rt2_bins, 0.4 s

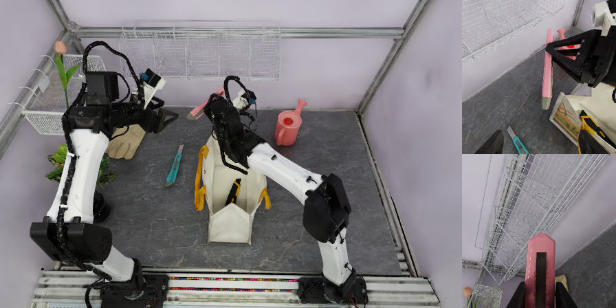R 497 65 321, 96 25 -16, -4 -43 -90, 26. L 410 196 365, 59 -63 -51, -73 -68 1, 66. Camera -106 6 921, 55 1 -83, 2 -100 0

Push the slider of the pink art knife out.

0 128 129 123 127 130 126 255 132 122 126 128 126 127 72
